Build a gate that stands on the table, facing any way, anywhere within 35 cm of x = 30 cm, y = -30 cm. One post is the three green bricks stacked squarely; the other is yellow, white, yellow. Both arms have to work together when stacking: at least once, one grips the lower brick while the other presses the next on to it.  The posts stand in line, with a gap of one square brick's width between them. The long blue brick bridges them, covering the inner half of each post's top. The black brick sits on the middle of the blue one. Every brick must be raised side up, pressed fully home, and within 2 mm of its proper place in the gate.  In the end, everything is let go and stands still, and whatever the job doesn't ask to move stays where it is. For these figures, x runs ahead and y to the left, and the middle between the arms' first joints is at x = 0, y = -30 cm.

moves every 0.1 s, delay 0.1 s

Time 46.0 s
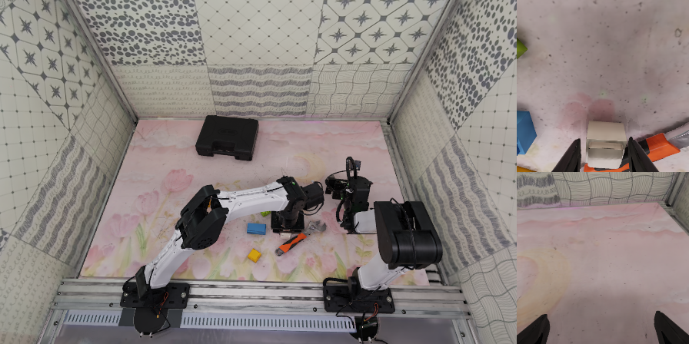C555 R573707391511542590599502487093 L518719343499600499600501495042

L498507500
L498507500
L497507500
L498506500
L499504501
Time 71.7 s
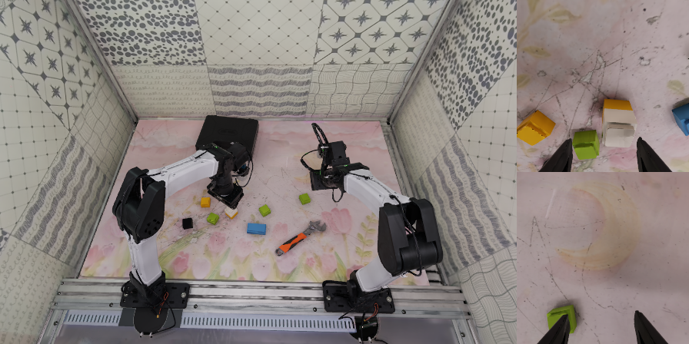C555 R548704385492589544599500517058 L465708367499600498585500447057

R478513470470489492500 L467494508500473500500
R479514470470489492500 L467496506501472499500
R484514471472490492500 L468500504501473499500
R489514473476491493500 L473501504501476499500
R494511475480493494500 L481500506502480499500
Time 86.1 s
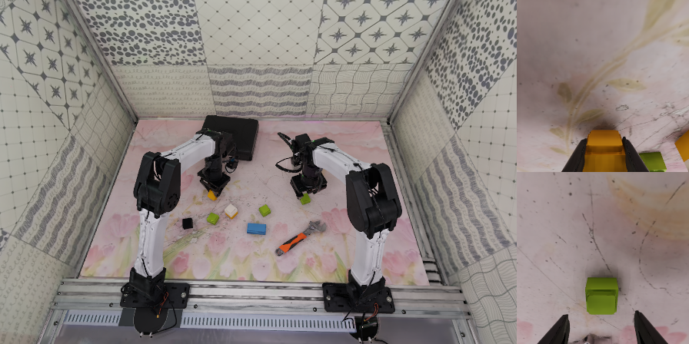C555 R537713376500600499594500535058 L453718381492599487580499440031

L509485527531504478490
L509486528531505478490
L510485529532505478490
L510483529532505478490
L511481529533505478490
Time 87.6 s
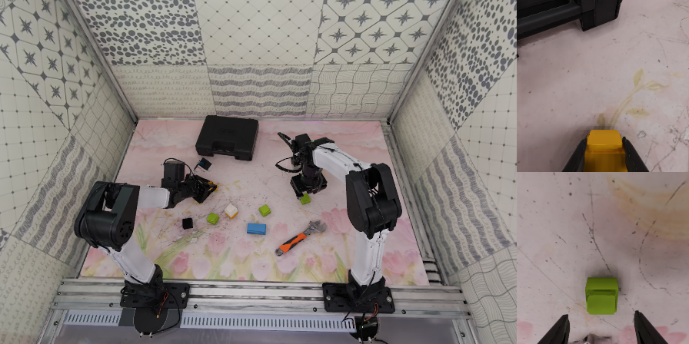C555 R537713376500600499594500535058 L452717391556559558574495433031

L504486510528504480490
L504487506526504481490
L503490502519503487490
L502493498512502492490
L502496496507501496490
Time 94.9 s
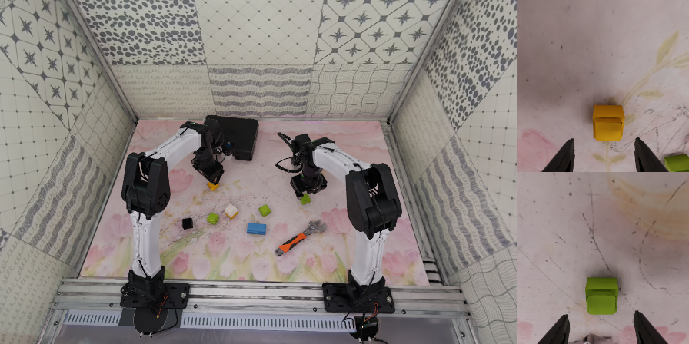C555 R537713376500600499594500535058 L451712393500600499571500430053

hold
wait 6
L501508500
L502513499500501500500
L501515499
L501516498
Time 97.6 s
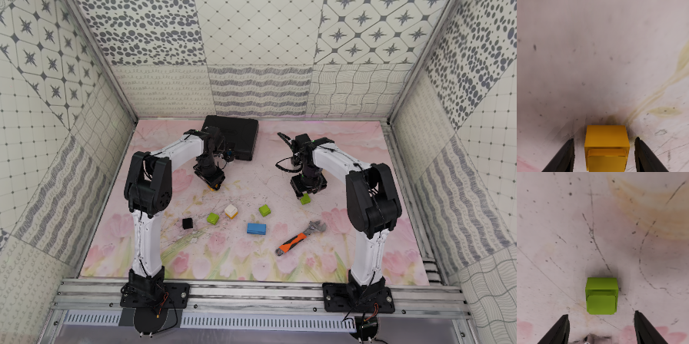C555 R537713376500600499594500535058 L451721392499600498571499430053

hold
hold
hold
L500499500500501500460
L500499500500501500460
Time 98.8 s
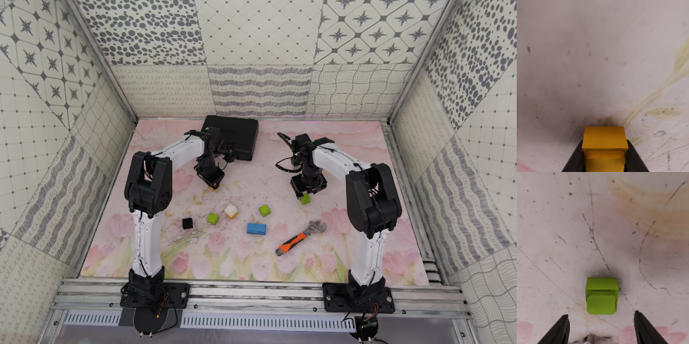C555 R537713376500600499594500535058 L451720392499600498570499429031

L507451492501498500490
L518442478501497500490
L525436465502495499490
L527445458502494499490
L525458458502493499490
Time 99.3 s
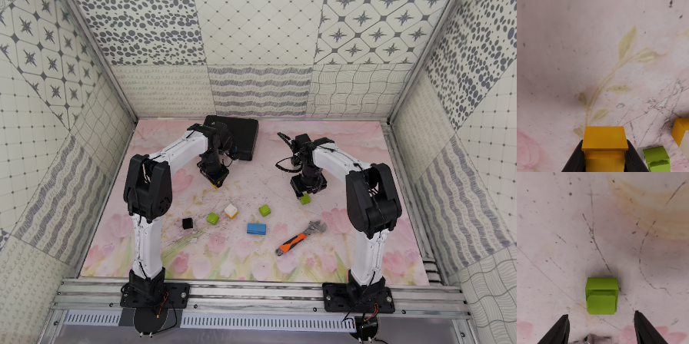C555 R537713376500600499594500535058 L460706384499600499570500428031

L519474460500492500490
L516488462498492501490
L515492467499493500490
L510492476501493500490
L508493482502494499490
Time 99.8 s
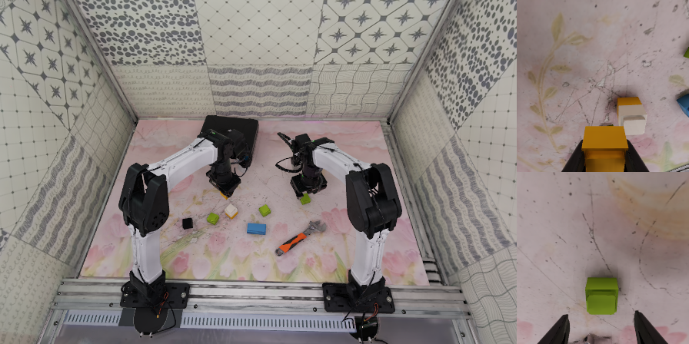C555 R537713376500600499594500535058 L468703370497600496572499430031

L506495488503494498490
L505495492503495498490
L503497494503496498490
L502497497504496497490
L500496498504497497490
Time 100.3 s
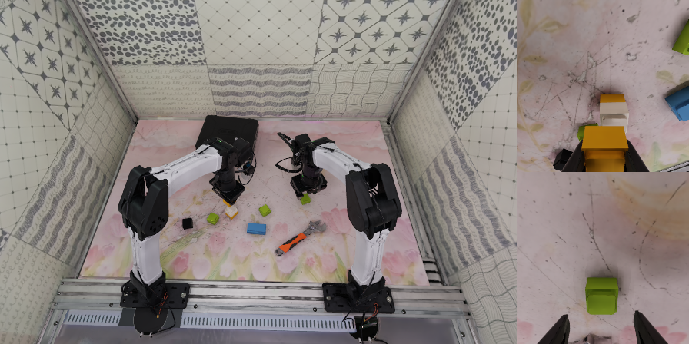C555 R537713376500600499594500535058 L470706366497600495574499432031

L500495498504497497490
L502494499504498497490
L502493499504498497490
L501493499504498497490
L500493499504498497490
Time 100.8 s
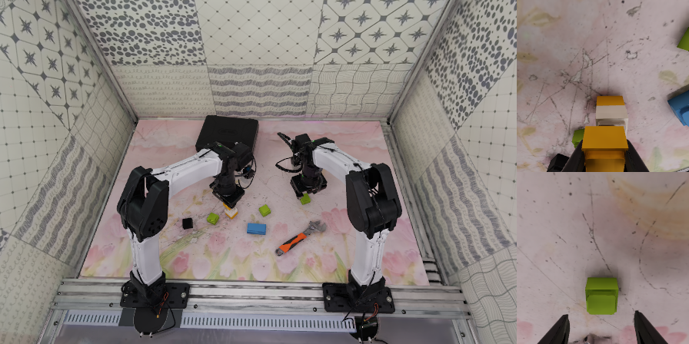C555 R537713376500600499594500535058 L470709364497600496574499433031

L500493499504498497490
L501492499504498497490
L501491500504498498490
L501490500503498498490
L501489501503498498490
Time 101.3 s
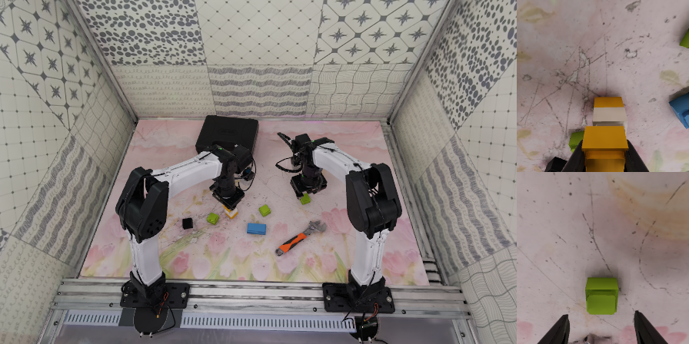C555 R537713376500600499594500535058 L470710364497600496574500433031

L500489501503498498490
L500489501503498498490
L500489501503498498490
L500490501503498498490
L500493500
L500498499
hold
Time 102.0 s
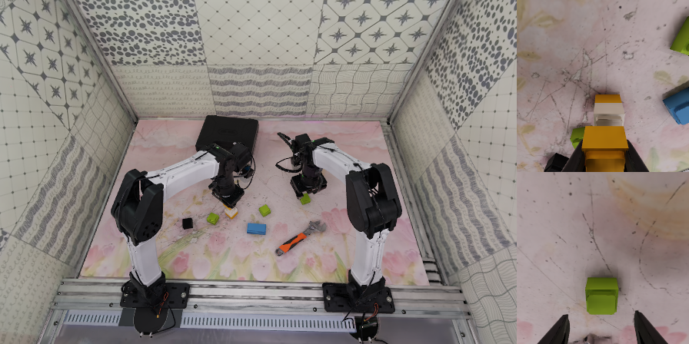C555 R537713376500600499594500535058 L470706364500600499575500434031

L500503499
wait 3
L500502499
L500503498
L500503498
L501503498
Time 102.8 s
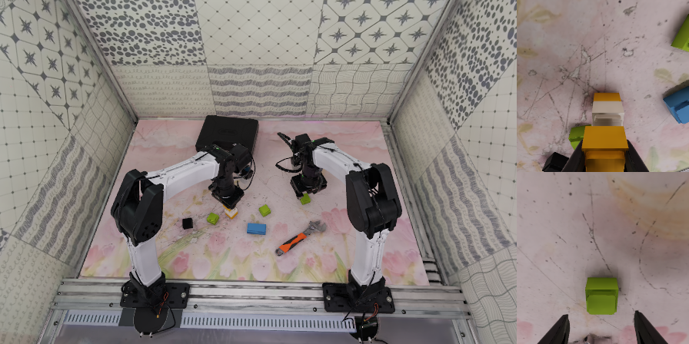C555 R537713376500600499594500535058 L470707363499600498575500434031

L501503499
L501504499500499499490
L501504500
L501503500
L501502501
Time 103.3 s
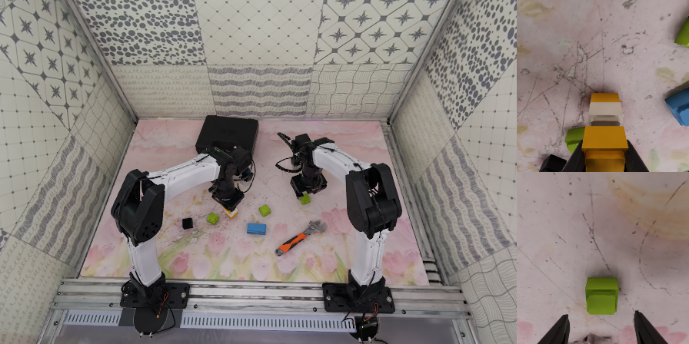C555 R537713376500600499594500535058 L470709362498600498575500434031

L501502501
L501501502
hold
hold
hold
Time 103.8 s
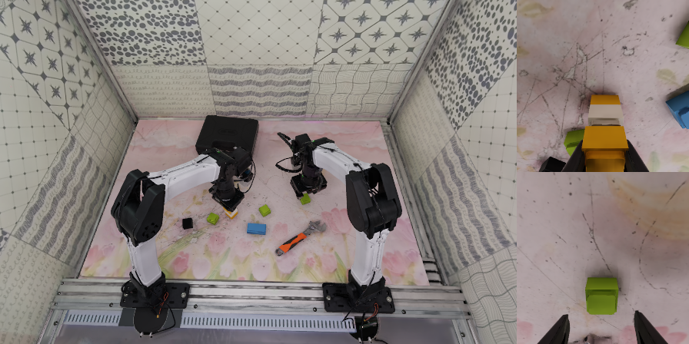C555 R537713376500600499594500535058 L470710362499600498576500435031

hold
L501500501
L502500500
hold
L502501500
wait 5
L500502500
L500503499
L500503499
L499504499
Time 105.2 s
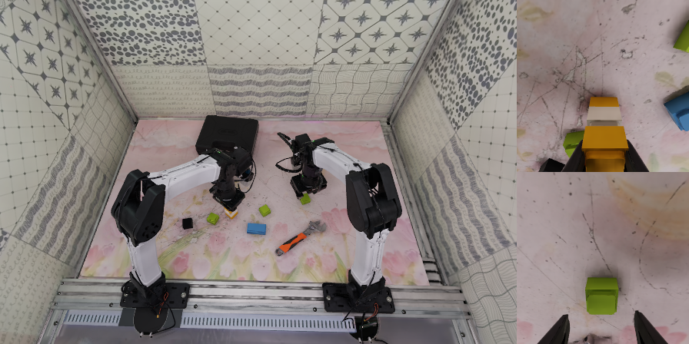C555 R537713376500600499594500535058 L471710362500600499576500435031

L499504498
L499504498
L499504498
L499506499
L499508499
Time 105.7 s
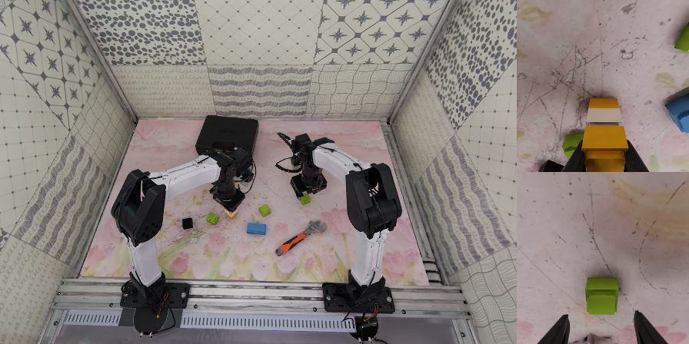C555 R537713376500600499594500535058 L470710362499600499576500435031

L499511499
L499514499498500502490
L499515499
L499518499497500502490
L499521499497500503490
L499523499497500503490
L499522499497500503490
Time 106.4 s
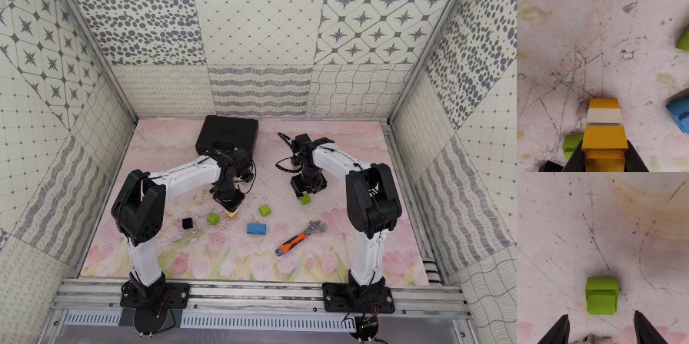C555 R537713376500600499594500535058 L470711362499600499576500435031

L499518499497500502490
L499518499497500502490
L499518499497500502490
L499518499497500502490
L499518499497500502490
L499518499497500502490
L499518499497500502490
L499509499499500501490
L500499499500500500490
L499499499500500500522
L499500499500500500522
L499500499500500500520
hold
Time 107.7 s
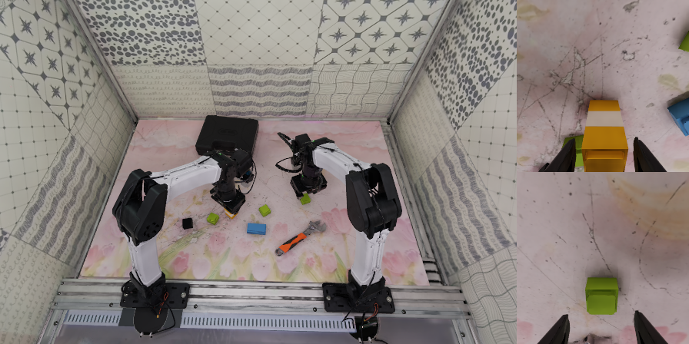C555 R537713376500600499594500535058 L470712362499600499576500435051

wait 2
L500492499
L500484500
L500470500
L500456501500498500500
L489452494501496500500
L478454485500495500500
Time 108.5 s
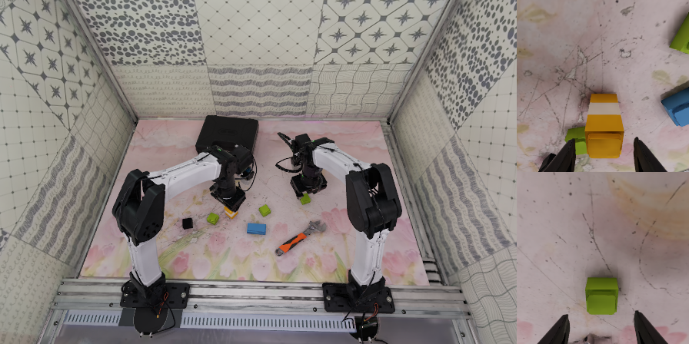C555 R537713376500600499594500535058 L471704363500600500576500436051

L469463478498494501500
L464476475497494502500
L461489475496494503500
L468497478496495503500
R499506501 L474498482497496502500
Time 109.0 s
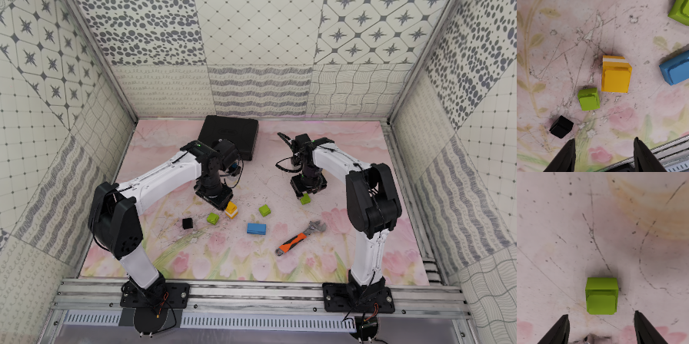C555 R537713376500600499594500535058 L460695355499600499580500441051

R499511502 L479498487498497501500
R499513502 L481499489499497501500
R499516501 L483498490
R499516501 L486498491499498500500
R499515501 L487499493
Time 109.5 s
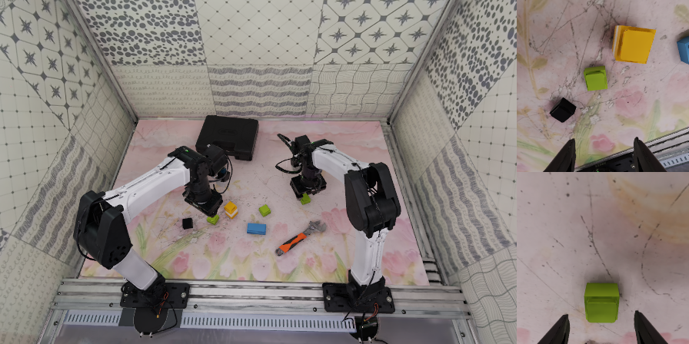C555 R537716376500600499594500535058 L453695351498600497582500443051

R499511501 L491499496
R499511501 L492499496
R499511501 L492499496500499500500
R500511501 L492499496
R500511500 L492499497
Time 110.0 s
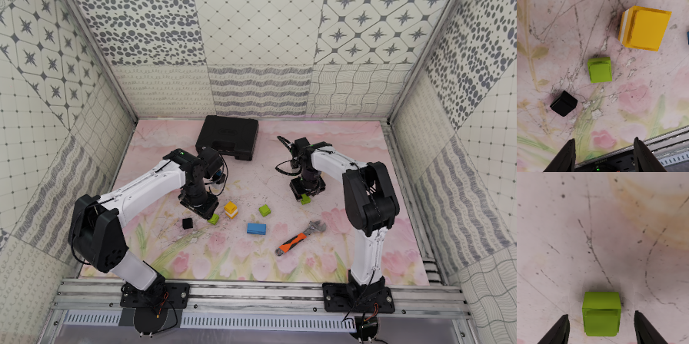C555 R537718376500600500594500535058 L451696349497600496584500445051

R500511500 L493499498
R500509500 L494499499
R500508500 L496498500
R500506500 L498497501
R500506499 L498497501
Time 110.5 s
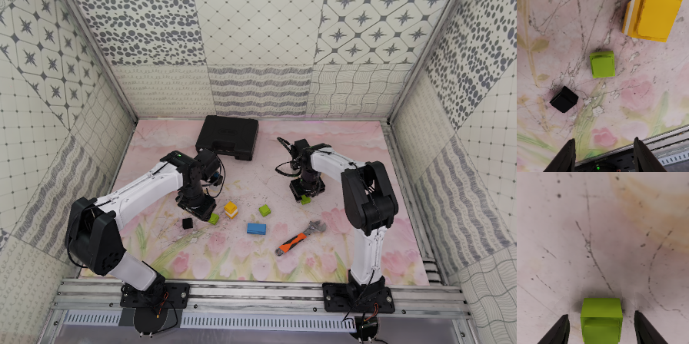C555 R537720377500600500594500535058 L449696348497600496584500446051

R500506499 L498498501
R500506499 L498498501
R500504499
R500503499
hold
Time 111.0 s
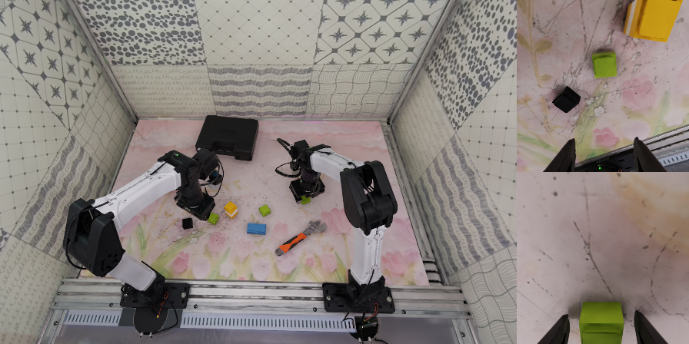C555 R537721376500600499594500535058 L449696349498600497584500445051

hold
hold
hold
R500500500500500500460
R500500500500500500460
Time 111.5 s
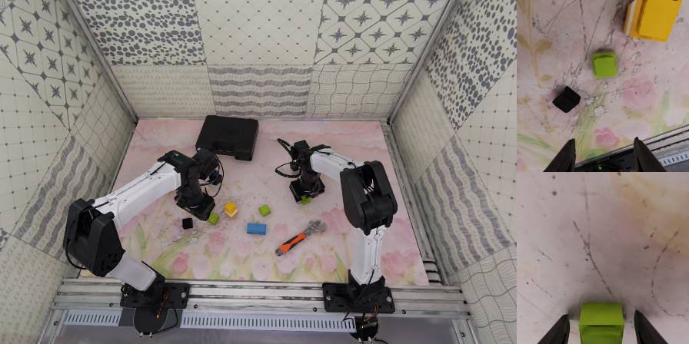C555 R537721376500600499594500535035 L449696349498600497584500445051

R500500500500500500460
R500500500500500500470
R500500500500500500470
R500500500500500500470
R500493500
R499486500
R494474499500497500490
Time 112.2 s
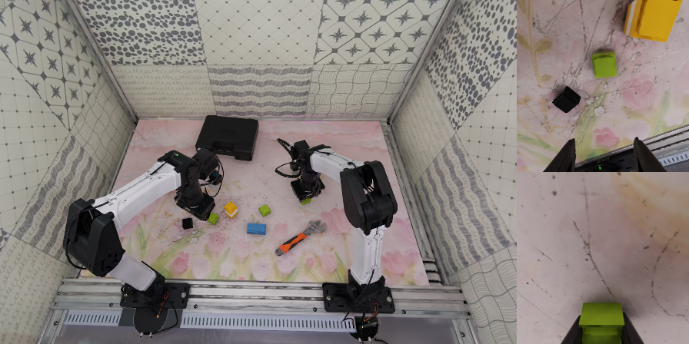C555 R537721376500600498594500535031 L449696349498600497584500445051

R488462499501496500490
R473454497502493501490
R461451492502492501490
R457458488501492500490
R458467486501494500490
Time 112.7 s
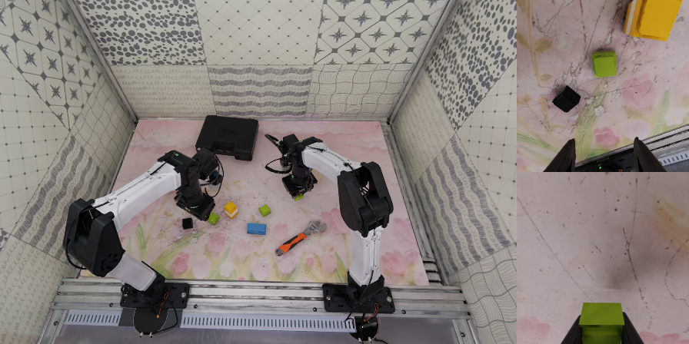C555 R524709375499600500589501545031 L449696349498600496584500445051

R466478486499497499490
R467488487498498499490
R465494489498498499490
R472495492499498499490
R474497493499498499490
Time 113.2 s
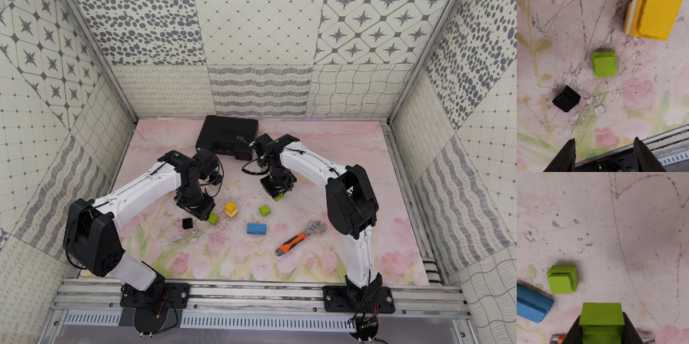C555 R508705370500600499585501553031 L449696349498600496584500445051

R477498495
R483498497500500500490
R487501497
R489503498501500500490
R492502501
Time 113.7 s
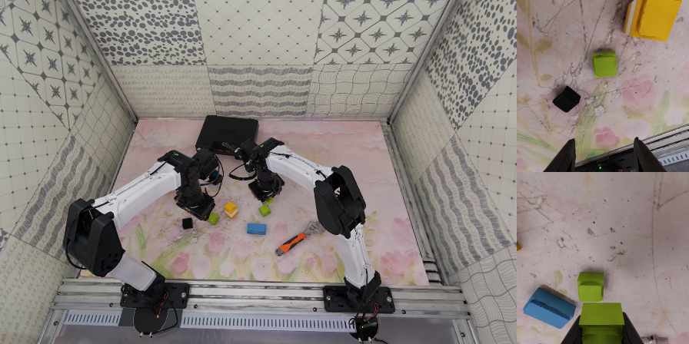C555 R502707368501600498584501555031 L449695349498600497584500445051

R494504500
R496504500
R499504500
R500504499
R499503500
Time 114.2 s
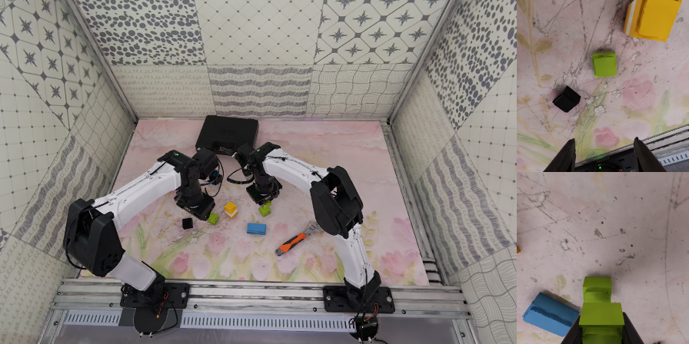C555 R500710366501600497583500555031 L449695349498600497584500445051

hold
R498498500
R499498500
R500498499
R500497500
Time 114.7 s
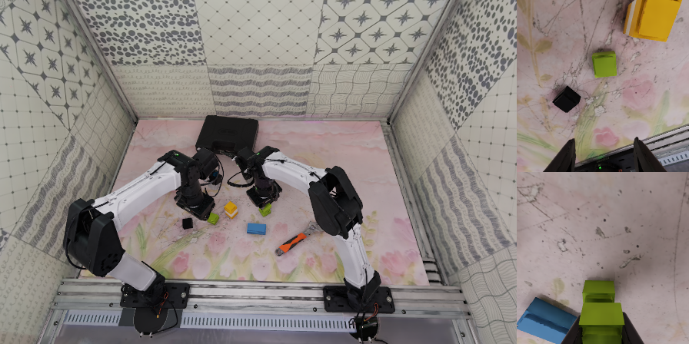C555 R501714365502600497583500555031 L449695349498600497584500445051

R499494502503501502490
R498492503503501502490
R498490503503501502490
R498490503503501502490
R498490502502501502490
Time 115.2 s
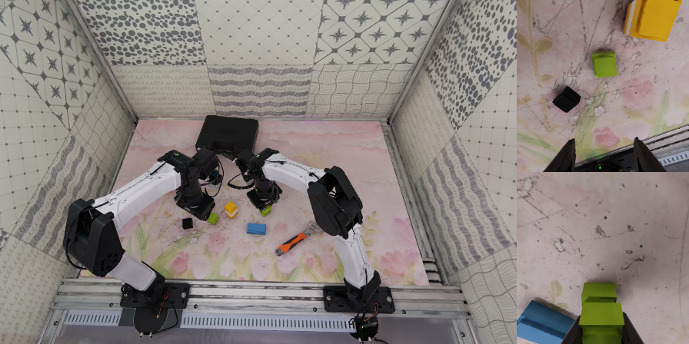C555 R501714365502600497584500555031 L449695349498600497584500445051

R499490502502501502490
R499490502502501502490
R499490502
R499491502
R500495502
R500498501
hold
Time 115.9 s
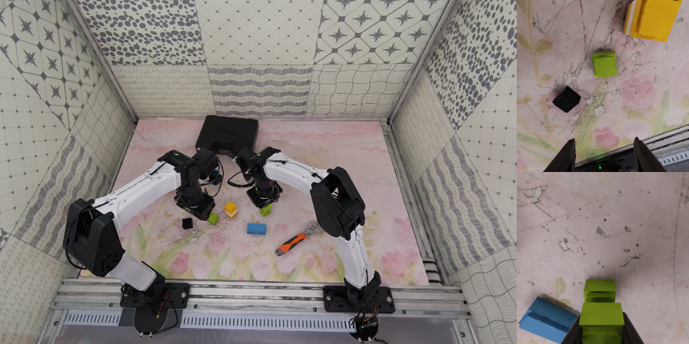C555 R500712365500600499584501555031 L449695349498600497584500445051

hold
R500500500
R500501500
R499502499
R499504499500501500490
R499505498
R499506498
R499507498
R500508498
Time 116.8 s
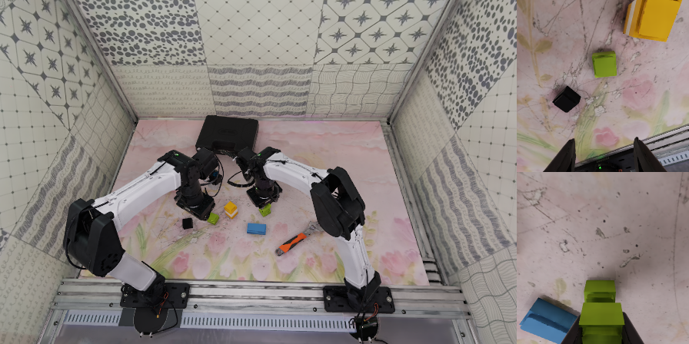C555 R500712366500600499585501553031 L449695349498600497584500445051

R500508497
R500507497
R500506497
R500506497
R500506497
R501506497
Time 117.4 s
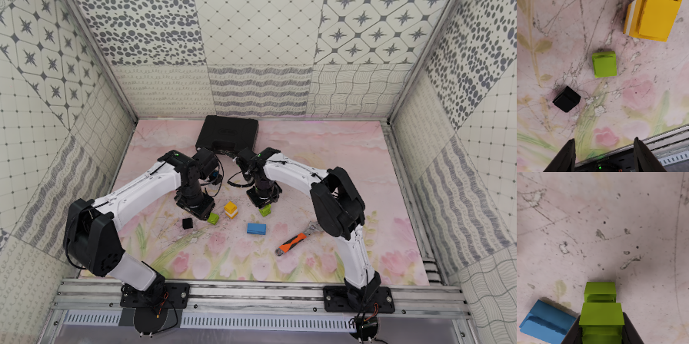C555 R500713365500600499584501553031 L449695349498600497584500445051

R500504498
R500502499
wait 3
R500501500
R500502499500501500490
R500502499
R500502499
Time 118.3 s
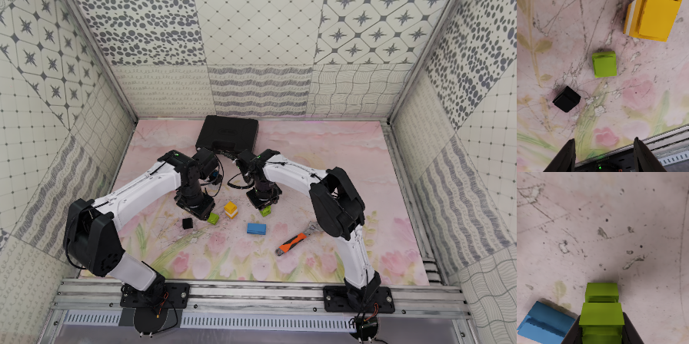C555 R500714365500600499585501553031 L449695349498600497584500445051

hold
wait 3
R501501500
R501502500
R501502500
R500502500
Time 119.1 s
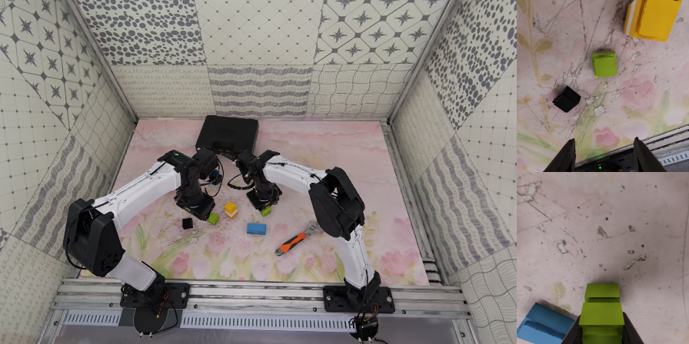C555 R500715365500600499585501553031 L449695349498600497584500445051

R500502501
R500502501
R500502500
R500503500
R501506500
R501509500
R501512499499500499490
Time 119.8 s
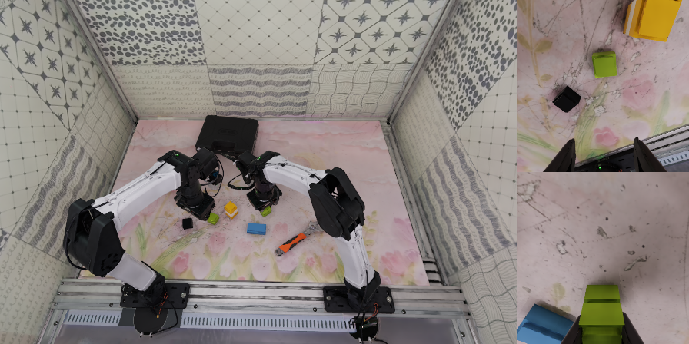C555 R500715365500600499585501553031 L449695349498600497584500445051

R501515499498500498490
R502517499498500497490
R501520499497500497490
R502523499497500497490
R501526499497500496490
R501526499497500496490
R501525499497500496490
R501525499497500497490
R502521499497500497490
R502521499497500497490
